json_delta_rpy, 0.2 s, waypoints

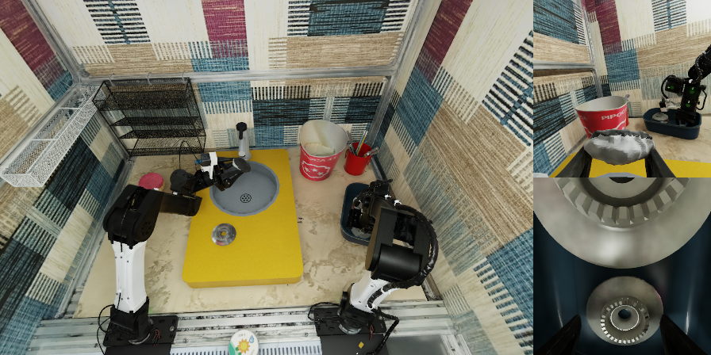R 291 -418 26, 24 -10 -96, -36 -93 1, 71. L 426 9 238, 20 -94 27, -96 -25 -16, 45. Camera -147 -75 853, 64 -1 -77, -4 -100 -2

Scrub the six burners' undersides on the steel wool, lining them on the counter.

{"right": {"position": {"x": 1.4, "y": -1.0, "z": 1.3}, "rotation": {"roll": -0.2, "pitch": -0.5, "yaw": 0.1}, "grip": 0.52}, "left": {"position": {"x": -0.4, "y": -0.2, "z": 0.7}, "rotation": {"roll": -0.1, "pitch": 0.1, "yaw": 0.4}, "grip": 0.44}}
